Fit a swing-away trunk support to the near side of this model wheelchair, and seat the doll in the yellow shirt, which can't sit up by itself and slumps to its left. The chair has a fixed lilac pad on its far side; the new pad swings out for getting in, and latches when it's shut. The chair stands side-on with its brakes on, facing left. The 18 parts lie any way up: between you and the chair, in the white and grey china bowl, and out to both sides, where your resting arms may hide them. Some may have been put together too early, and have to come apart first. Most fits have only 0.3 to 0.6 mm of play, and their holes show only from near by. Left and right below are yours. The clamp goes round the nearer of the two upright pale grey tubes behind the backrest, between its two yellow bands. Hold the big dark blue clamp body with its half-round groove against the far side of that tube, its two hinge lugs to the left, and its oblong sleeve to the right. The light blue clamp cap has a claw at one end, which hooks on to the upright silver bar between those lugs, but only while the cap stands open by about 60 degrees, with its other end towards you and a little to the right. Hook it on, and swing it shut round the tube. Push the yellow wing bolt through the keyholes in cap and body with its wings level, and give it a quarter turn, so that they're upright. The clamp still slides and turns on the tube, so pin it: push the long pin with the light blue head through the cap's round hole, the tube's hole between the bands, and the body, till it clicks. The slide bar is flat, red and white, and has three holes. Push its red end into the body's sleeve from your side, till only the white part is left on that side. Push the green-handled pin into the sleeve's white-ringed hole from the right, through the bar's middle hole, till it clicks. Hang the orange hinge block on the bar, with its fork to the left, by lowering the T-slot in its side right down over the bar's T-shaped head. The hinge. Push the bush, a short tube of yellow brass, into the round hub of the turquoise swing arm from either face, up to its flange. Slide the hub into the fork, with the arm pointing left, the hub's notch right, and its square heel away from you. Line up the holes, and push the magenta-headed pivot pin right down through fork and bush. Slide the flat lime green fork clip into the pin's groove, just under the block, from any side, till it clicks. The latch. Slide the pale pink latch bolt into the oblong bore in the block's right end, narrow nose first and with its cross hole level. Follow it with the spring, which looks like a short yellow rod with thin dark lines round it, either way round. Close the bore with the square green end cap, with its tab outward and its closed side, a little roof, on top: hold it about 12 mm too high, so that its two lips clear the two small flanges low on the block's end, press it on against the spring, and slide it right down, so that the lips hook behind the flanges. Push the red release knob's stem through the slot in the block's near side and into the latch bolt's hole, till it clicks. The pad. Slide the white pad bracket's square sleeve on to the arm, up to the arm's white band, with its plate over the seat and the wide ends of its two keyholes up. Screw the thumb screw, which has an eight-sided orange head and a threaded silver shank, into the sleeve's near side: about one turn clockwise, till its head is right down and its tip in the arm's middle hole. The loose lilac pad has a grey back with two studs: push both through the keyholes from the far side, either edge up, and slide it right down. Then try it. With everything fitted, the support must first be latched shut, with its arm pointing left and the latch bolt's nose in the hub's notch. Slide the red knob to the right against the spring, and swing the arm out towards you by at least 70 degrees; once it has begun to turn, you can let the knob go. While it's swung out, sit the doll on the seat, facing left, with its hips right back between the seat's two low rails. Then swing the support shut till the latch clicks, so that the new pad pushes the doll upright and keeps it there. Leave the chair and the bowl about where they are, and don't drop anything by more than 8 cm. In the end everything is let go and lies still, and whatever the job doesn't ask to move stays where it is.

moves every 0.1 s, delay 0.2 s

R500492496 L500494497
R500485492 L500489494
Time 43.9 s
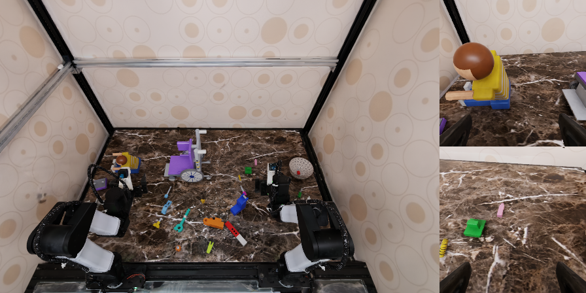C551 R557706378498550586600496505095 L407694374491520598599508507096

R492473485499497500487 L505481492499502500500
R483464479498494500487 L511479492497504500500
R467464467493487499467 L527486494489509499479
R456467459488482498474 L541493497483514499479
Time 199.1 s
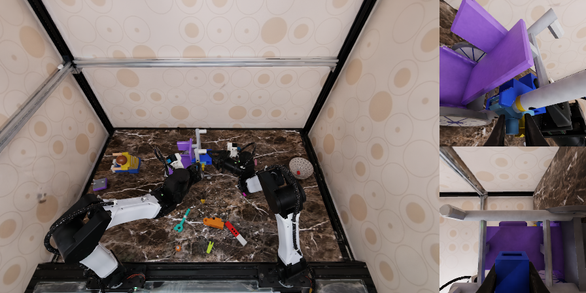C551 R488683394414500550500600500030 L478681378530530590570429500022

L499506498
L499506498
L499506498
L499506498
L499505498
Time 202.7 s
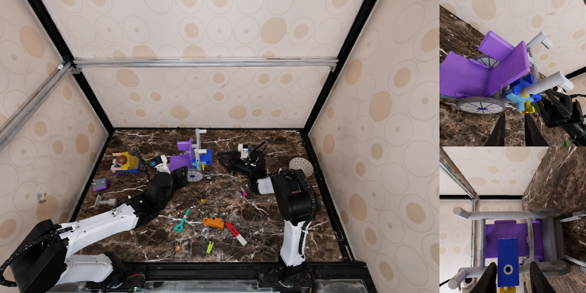C551 R503686391416517552516599494036 L459670368525534591578438501021

R535558443472489476500 L414517474481504537500
R534551433471487478500 L420514472481506535500
R531540423470485482500 L432507472483508531500
R529530416470483485500 L441500473486509526500
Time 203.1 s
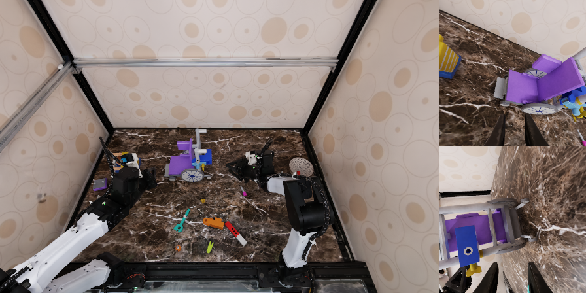C551 R513697383421543543538590480034 L432671364509549587592463511021

R525518410470481489500 L456498474488509521500
R521507406470480492500 L465497476490509517500
R516493401471477494500 L477496481492508513500
R512483397472475495500 L483494485494507510500
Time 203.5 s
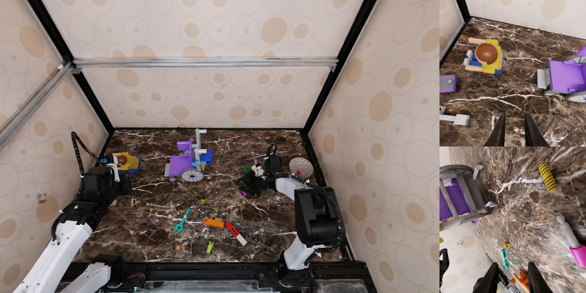C551 R523703363425563520555576467034 L411671356497560580599489513021

R509476393474470493500 L492493491496505506500
R509473391475466491500 L497492495499504503500
R510480401482460484500 L499492498
R511487411488454479500 L499491500
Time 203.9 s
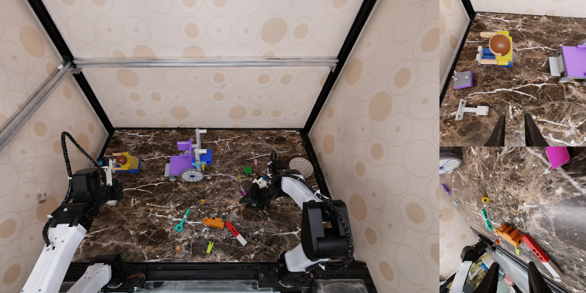C551 R526697338429570492569566470034 L406672352495566575600499508021

R510500439499454474500 L498491501
R511511464508457472500 L498491501
R506517488517462472500 L498492501
R502519502523466474500 L499494501
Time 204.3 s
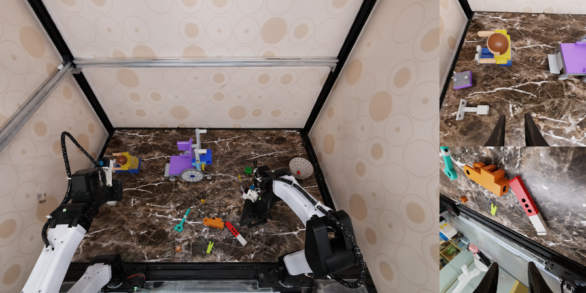C551 R525694316459584463587548512034 L406671351496566575600499506021

R496517513526471479500 L499497501
R491516519527475482500
R492520518523483486500
R492524515519488489500
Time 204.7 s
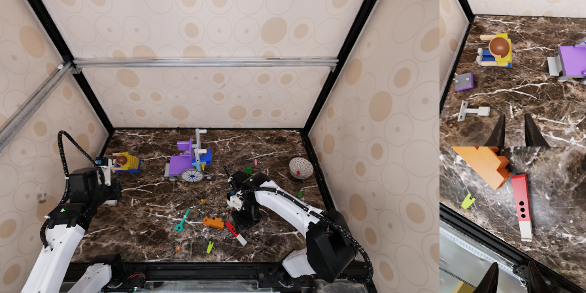C551 R522698316485596475583526550034 L405670351496565576600499506021

R499528510511495492500
R505532503504499492500
R508526499499502493500
R508519497498502493500
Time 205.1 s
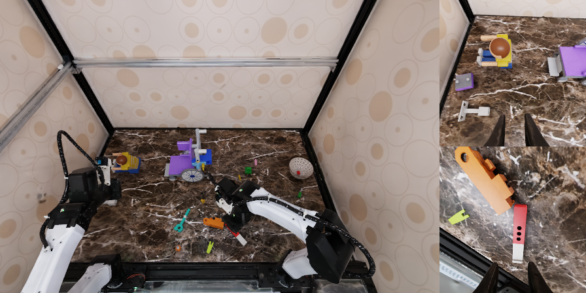C551 R517702320492600494575510566034 L405670352496565576600499506021

R507514495497502494500
R509512493496502494500
R510512491495502493500
R510512491495502493500
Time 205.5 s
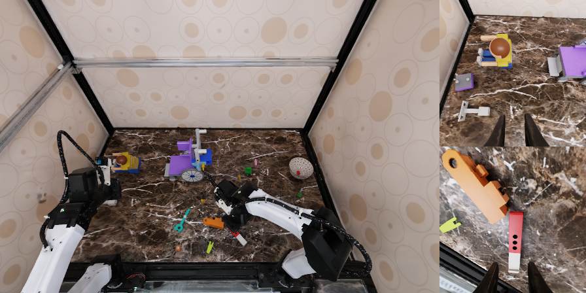C551 R516705322492600497575508566034 L405670352496565576600499506021

R510511491496502494500
R507506493497502496500
R505502496498501497500
R502500498
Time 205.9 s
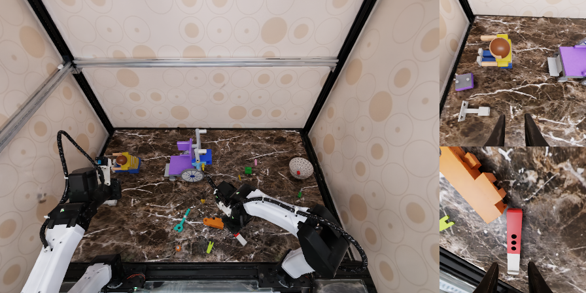C551 R518708320497600494576506565034 L405670352496565576600499506021

hold
hold
R499498501
R499498501
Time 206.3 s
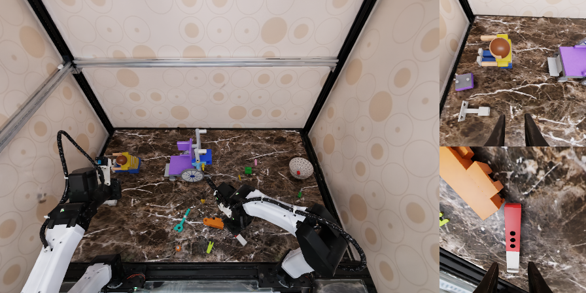C551 R519708319499600493576506564034 L405670352496565576600499506021

R499498502
R498498502
R498498502
R498499502
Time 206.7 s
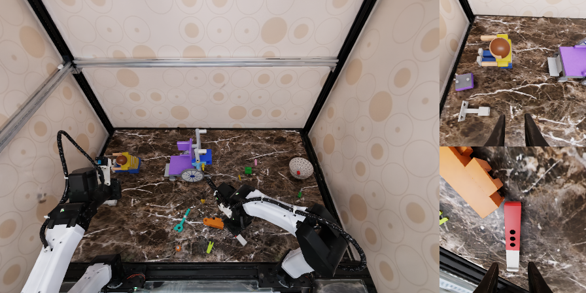C551 R519708319499600492576506564034 L405670352496565576600499506021

R499499502
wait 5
R500509500501500500500
R500516499502500499500
R500518499
R501520497
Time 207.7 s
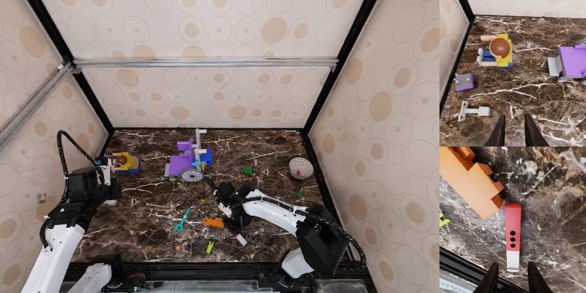C551 R519709320498600494576505564034 L405670352496565576600499506021

R500519498502500499500
R500518498
R500516498
R500514498502501499500
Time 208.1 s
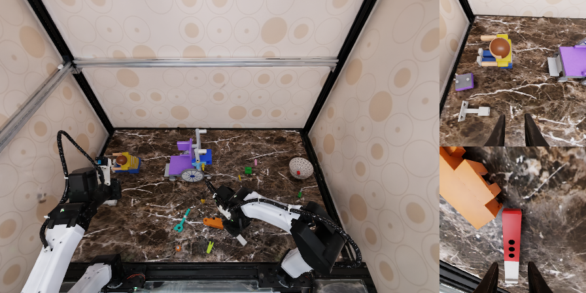C551 R519713319500600494576504565034 L405670352496565576600499506021

R500514498
R501514497
R502514497
R502511498
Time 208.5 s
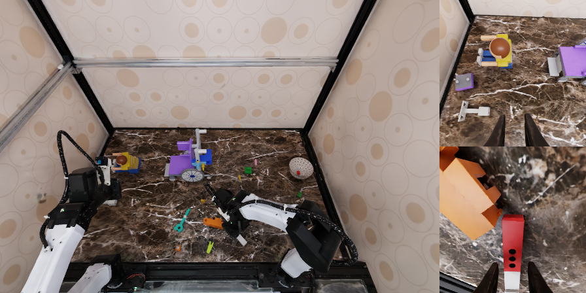C551 R518716319501600496576502565034 L405670352496565576600499506021

R502508498
R502506497
R502506497
R503506496
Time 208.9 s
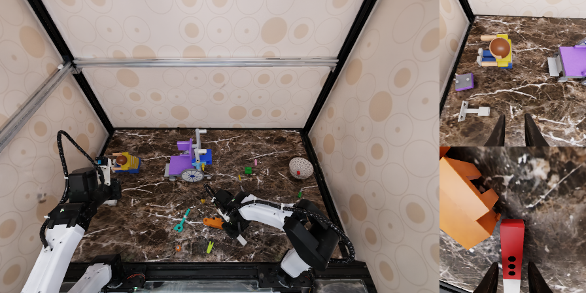C551 R518718320500600496576502565034 L405670352496565576600499506021

R503506496
R503504496
R501502498
hold
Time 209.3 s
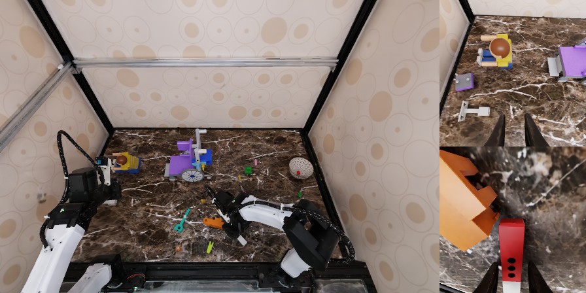C551 R519719319501600496576502565034 L405670352496565576600499506021

hold
R500500500501500499495
R500500500500500499495
R500500500500500500490
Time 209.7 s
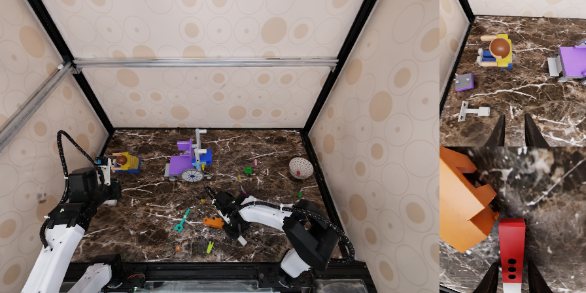C551 R519719319501600496576502565032 L405670352496565576600499506021

R501500500500500500490
R500500500500500500490
R500500500500500500490
R501500500500500500490
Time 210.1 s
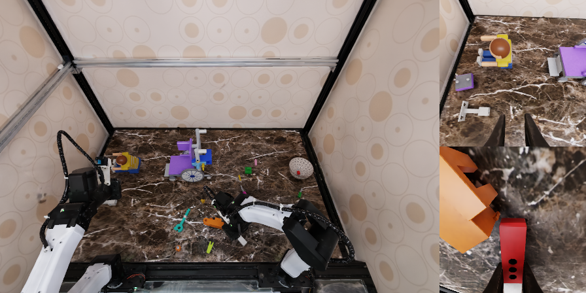C551 R519719319501600496576501565020 L405670352496565576600499506021

R501500500500500500495
R500500500500500500495
R500500500500500500495
R500500500500500500505
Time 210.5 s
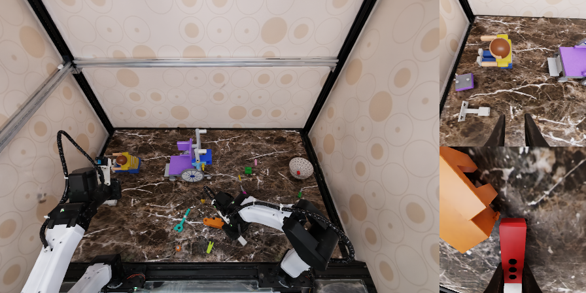C551 R519719319501600496576501565020 L405670352496565576600499506021

R501500500
R501500500
R500486501500501501500 L510503507502505504500
R499473501500502501500 L521506515503510508500
R490467506497513509500 L540511524507517515508
R480464512496525518500 L551518528509521519508
R473468518493536526500 L563521524512524522510
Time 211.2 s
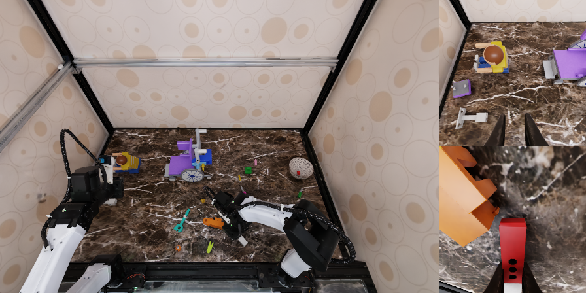C551 R519717319502600496577501564020 L410668354499561579600502499023

R468471519490541530500 L569516521517524523505
R462468526488543535500 L575510511522524522500
R458464532489544538500 L576505502525523520500
R458459536489543540500 L573503489526521516500
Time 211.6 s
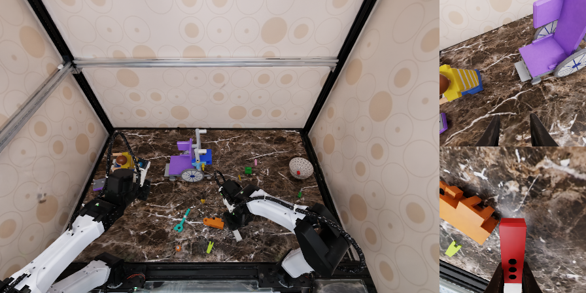C551 R514710324478597492593524528020 L437679360515556582590526465033

R458456537490542540500 L571502480527520514500
R463458533491537538500 L565501467527519511500
R467462529491533535500 L561500459527518508500
R472464525492528531500 L550497451526516505500
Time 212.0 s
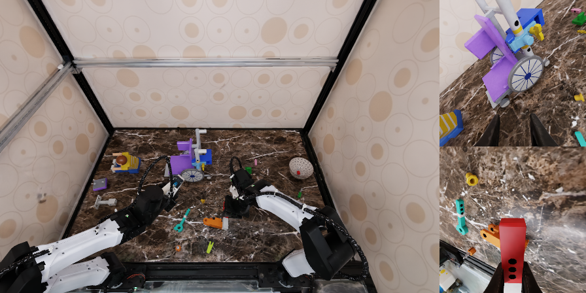C551 R506702334446584500583553483020 L464684352534541584569550448033

R474465524494524528500 L542496447524515503500
R478467520497518524500 L530494448522513500500
R482468518499514521500 L522494450519511499500
R486472514502508516500 L514494467515507498500
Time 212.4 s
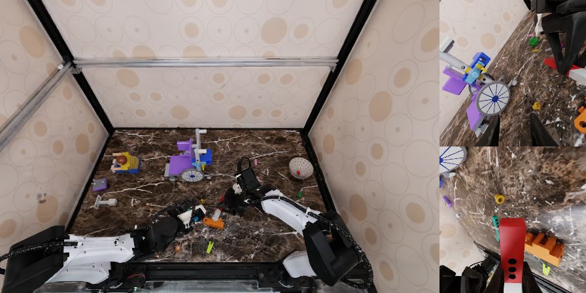C551 R501699338432573508564564458020 L480687335551528581552565445033

R489475511504504512500 L511494482512504497500
R492479509505501509500 L508496501508500497500
R493481507505500508500 L506499510505499497500
R494482505505499507500 L503497509503499498500
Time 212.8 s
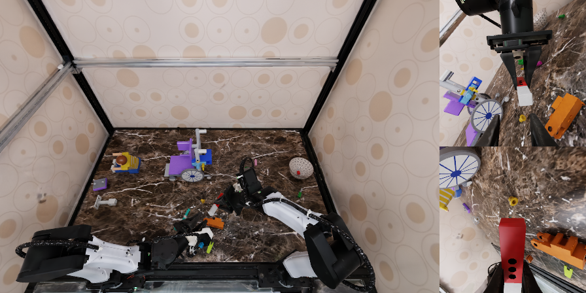C551 R499696341426567513553568449020 L488687324561517577545573449033

R495483505505499506500 L502495505501499497500
R496485504505499505500 L503494500
R497490503504499504500 L502498498
R498495502502500502500 L501499498
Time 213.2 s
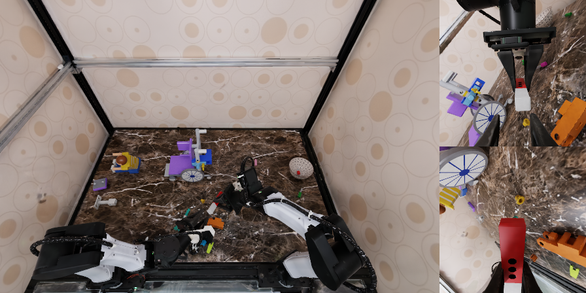C551 R498693342424563514550571451020 L489687327559514579547574452033

R499499501
hold
hold
hold
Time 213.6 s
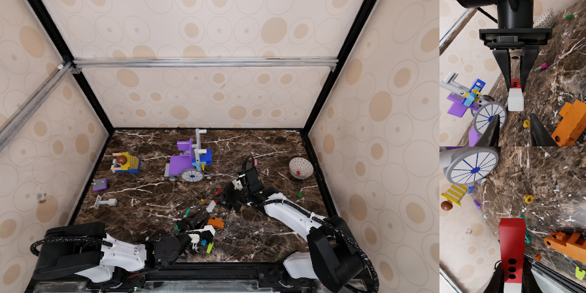C551 R497691342422561516548574453020 L489687327559513579547574452033

L504501506
L508502511
L510502511
L510503512
L509503510
L508503510
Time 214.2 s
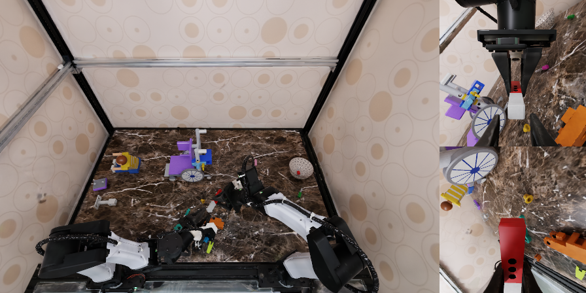C551 R497691342422561516548574453020 L491687329559513579548573452033

L507503509501501501500
L506502507
L507503507
L507502508
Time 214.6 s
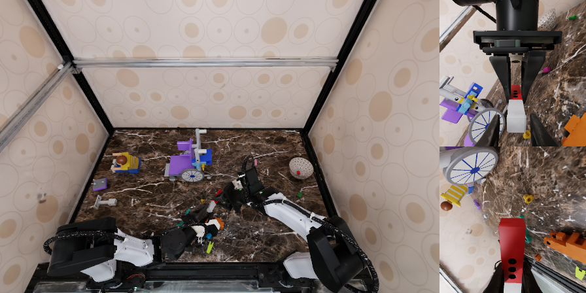C551 R497691342422561516548574453020 L493687332560513579549573452033

L506502507
L503502505
L501503503
L501504503
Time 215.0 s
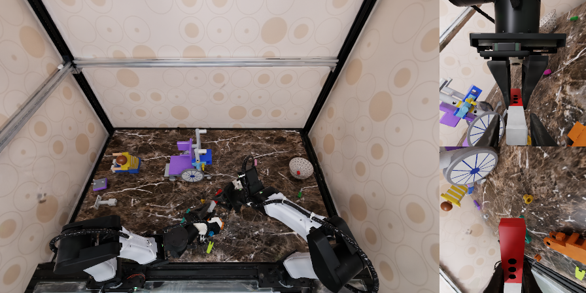C551 R497691342422561516548574452020 L495687334560512579549573452033

L500504503
L500504502
L500503502
hold
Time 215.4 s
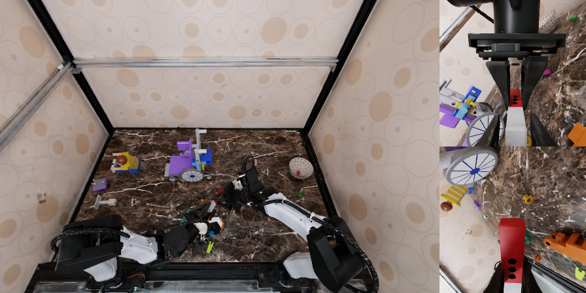C551 R497691342422561516548574452020 L495687334560513579548573452033

hold
hold
L500499500500500500495
L500499500500500500495
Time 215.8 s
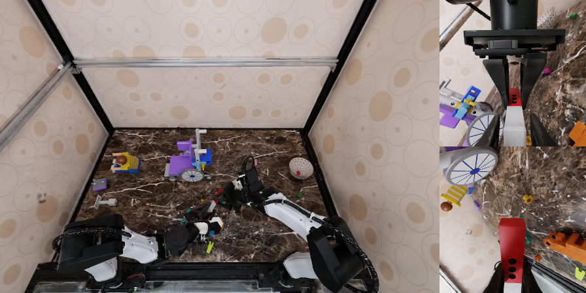C551 R497691342422561516548574452020 L495688334560513579547574452033

L500500500500500500490
L500500500500500500490
L500500500500500500490
L500500500500500500490
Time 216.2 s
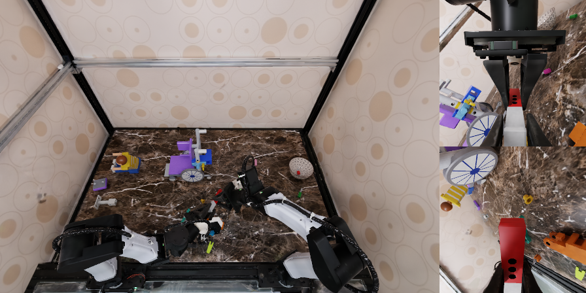C551 R497691342422561516548574452020 L495688334560513579547574452023

L500500500500500500490
L500500500500500500495
L500500500500500500495
L500500500500500500495
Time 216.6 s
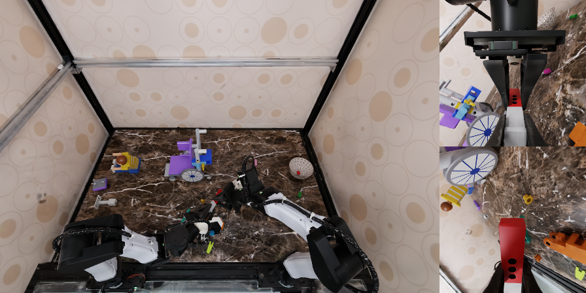C551 R497691342422561516548574452020 L495688334560513579547574452020

L500500500500500500505
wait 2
R500500500500499500514
R500500500500499500512
R500500500500499500508
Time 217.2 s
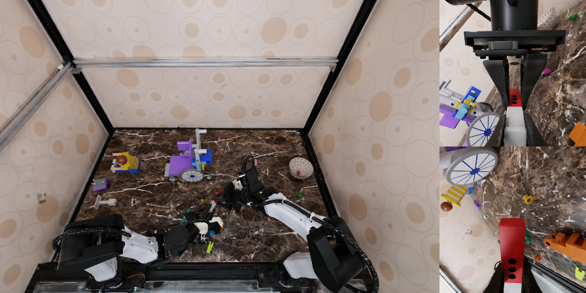C551 R497691342422561516548574452021 L495688334560513579547574452020

hold
hold
hold
hold
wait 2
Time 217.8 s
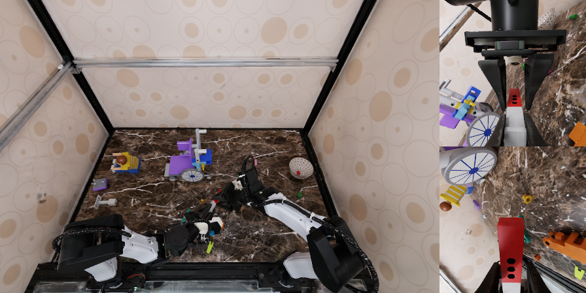C551 R497692342422561516548573452031 L495688334560513579547574452020

hold
R510491499
R520483497
R539473502507501495500 L500498505505497505500
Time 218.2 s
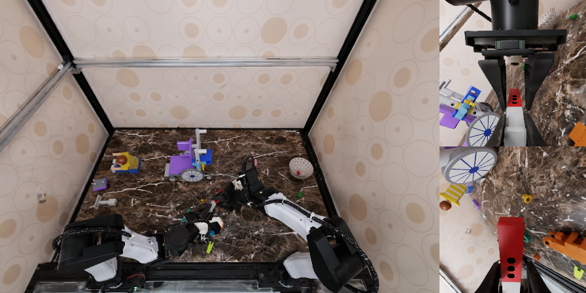C551 R498692342422561515549573452031 L495688334560513579547574452020

R550465505515500490500 L499495510510494510500
R562469510525499479500 L498492518516489517500
R569479512531499468500 L495488523521484523500
R575489511532498458500 L491486527523480528500
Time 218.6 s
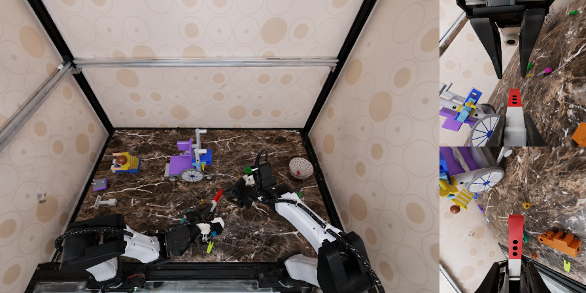C551 R512681346427563527551576460031 L497688336558513581542580458020

R580492510531498452500 L488485529524477532500
R581490509529497449500 L485487529521476532500
R581488508527497449500 L484490528519477531500
R575486506524497452500 L484492529513481525500
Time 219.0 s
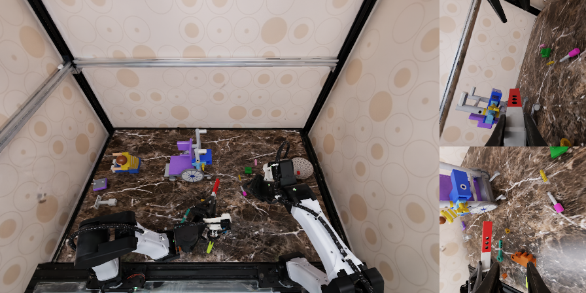C551 R534677350454574550578560483031 L497685344540507591521596484020

R569485506522498456500 L486494530509485519500
R557487505519498462500 L489494527506490511500
R548491505516499467500 L493496523503495506500
R537495505512499473500 L496499512502498503500
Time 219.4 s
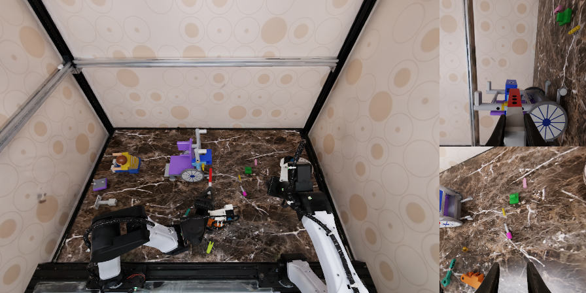C551 R553672351481573565595530494031 L494684353526503597502600496020

R530494507511500478500 L499498505
R520494507508501486500 L503499500
R512495506506501491500 L503499499
R507496505505501495500 L503498499
